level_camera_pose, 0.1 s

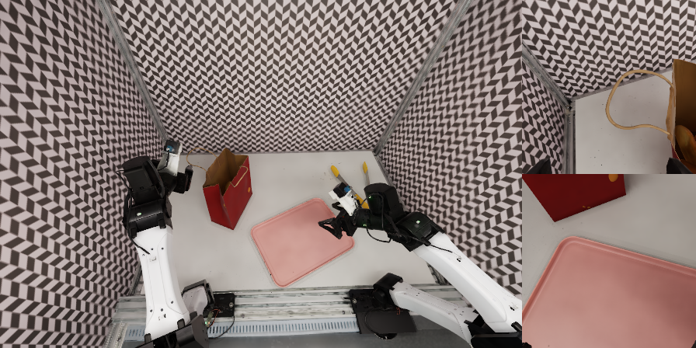R 225 636 335, -64 64 43, 65 14 75, 92. L -254 498 432, 1 37 93, 95 28 -12, 65. Camera 881, 0 78 62, 100 0 0
R556659334436564543565514575092 L437625358501537593595528488065

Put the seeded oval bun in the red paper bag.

R556659334436564543565514575094 L437624358501536593595528488066
